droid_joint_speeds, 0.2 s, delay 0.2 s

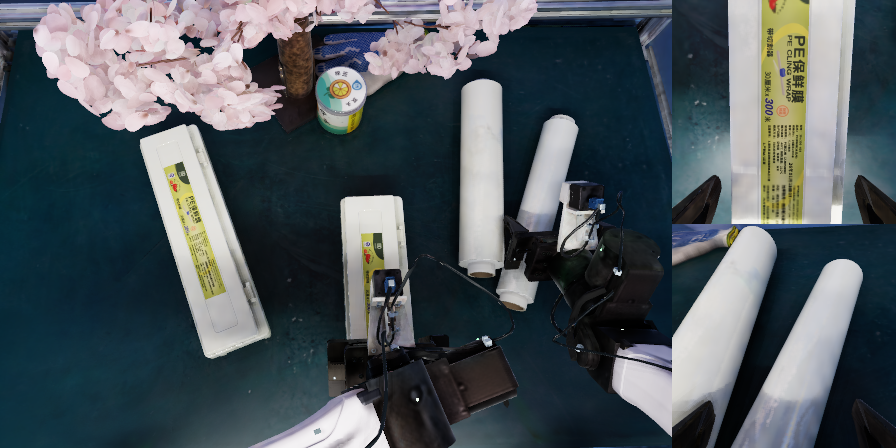R joints -4 87 26 28 -8 -1, 371 -310 53, 82 8 -57, 5 -100 -6, 96. L joints -69 115 96 -63 -20 -70, 192 -59 101, 36 2 -93, 2 -100 -1, 97. Camera 151 3 769, 30 -1 -95, -3 -100 0

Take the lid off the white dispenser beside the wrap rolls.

[0.00, 0.00, 0.00, 0.00, 0.00, 0.00, 0.01, 0.00, 0.01, -0.04, 0.06, 0.00, 0.00, 0.00]
